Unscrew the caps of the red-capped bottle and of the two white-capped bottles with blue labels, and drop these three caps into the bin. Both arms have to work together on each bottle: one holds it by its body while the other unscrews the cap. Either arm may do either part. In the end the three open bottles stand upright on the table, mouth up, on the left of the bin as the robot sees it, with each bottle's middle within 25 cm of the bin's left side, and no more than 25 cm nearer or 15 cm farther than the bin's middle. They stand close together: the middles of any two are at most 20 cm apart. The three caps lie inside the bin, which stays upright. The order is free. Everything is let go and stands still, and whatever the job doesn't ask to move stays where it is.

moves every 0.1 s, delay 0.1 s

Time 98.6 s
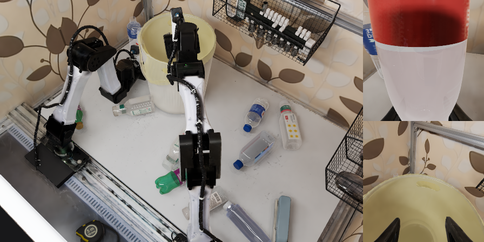C555 R500677463489526596598489514055 L462754511534515593594502465046

R498487503506503502500 L496505501
R500490502504502502500 L496505501
R502495502502501501500 L496506501
R502499501 L496506501
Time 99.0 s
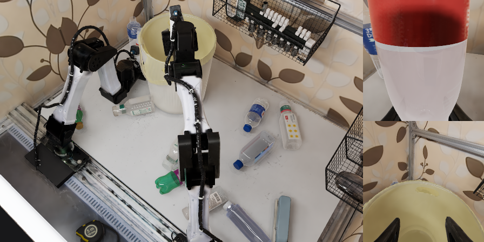C555 R499674464491521597599490512055 L462754511534514593594502466046

L497505501
R501502500 L498504500
R501502500 L499504499
R501502500 L500504499
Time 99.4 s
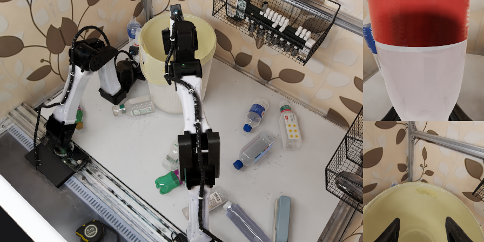C555 R499674464491520597599490512055 L461754512533513593594501467046

R500502500 L500504499
L501504499
L501503499
L501503499
